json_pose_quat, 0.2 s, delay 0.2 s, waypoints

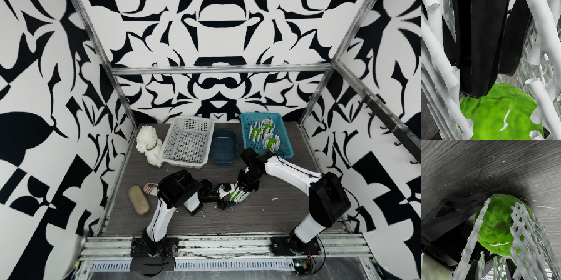R 226 -79 90, -14 38 -92, -44 -85 -28, 27. L 220 -61 25, 12 -96 -25, -99 -13 1, 67. Camera -127 63 907, 63 0 -78, -1 -100 0
{"right": {"position": [0.226, -0.079, 0.090], "rotation": [0.173, -0.956, 0.208, 0.112], "gripper": 0.027}, "left": {"position": [0.220, -0.061, 0.025], "rotation": [0.406, 0.595, -0.520, 0.460], "gripper": 0.067}}

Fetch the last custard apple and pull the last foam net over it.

{"right": {"position": [0.226, -0.079, 0.088], "rotation": [0.170, -0.957, 0.205, 0.115], "gripper": 0.028}, "left": {"position": [0.219, -0.061, 0.025], "rotation": [0.405, 0.598, -0.522, 0.454], "gripper": 0.058}}
